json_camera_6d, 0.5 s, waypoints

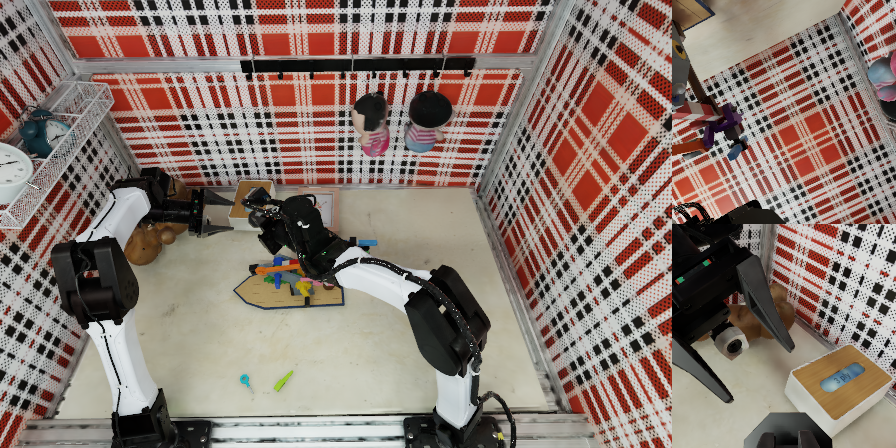R -177 -15 814, -73 -33 59, 61 -70 37, 12. L -265 -20 879, 94 7 33, -1 -97 24, 58. Camera 879, -1 -64 -77
{"right": {"position": [-0.177, -0.015, 0.814], "rotation": [-0.293, -0.635, -0.715, 0.614, -0.698, 0.369], "gripper": 0.012}, "left": {"position": [-0.265, -0.020, 0.879], "rotation": [-0.343, 0.226, 0.912, -0.008, -0.971, 0.238], "gripper": 0.058}}

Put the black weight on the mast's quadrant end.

{"right": {"position": [-0.197, -0.018, 0.849], "rotation": [-0.263, -0.672, -0.693, 0.640, -0.659, 0.396], "gripper": 0.000}, "left": {"position": [-0.265, -0.020, 0.879], "rotation": [-0.343, 0.225, 0.912, -0.008, -0.972, 0.236], "gripper": 0.058}}
